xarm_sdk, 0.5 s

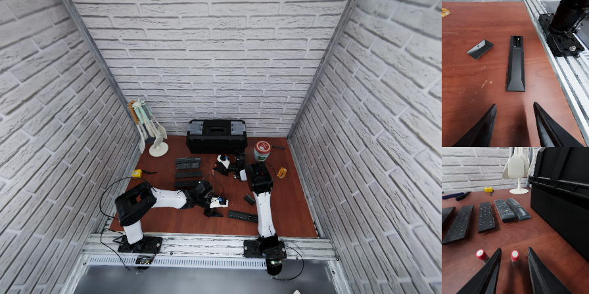R 460 -47 35, 26 94 -24, 96 -27 -1, 42. L 172 -91 40, -11 -75 -65, -99 11 3, 59. Camera -112 -102 932, 63 2 -77, 3 -100 -1
right.set_servo_cartesian([459.5, -47.4, 34.8, -177.0, -76.1, 71.5])
right.set_gripper_position(384)
left.set_servo_cartesian([171.9, -91.3, 40.3, 177.0, -49.6, -94.2])
left.set_gripper_position(537)

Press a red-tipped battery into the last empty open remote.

right.set_servo_cartesian([459.5, -47.4, 34.7, -177.1, -76.1, 71.5])
left.set_servo_cartesian([165.2, -122.1, 43.2, 179.5, -58.6, -97.8])
left.set_gripper_position(544)
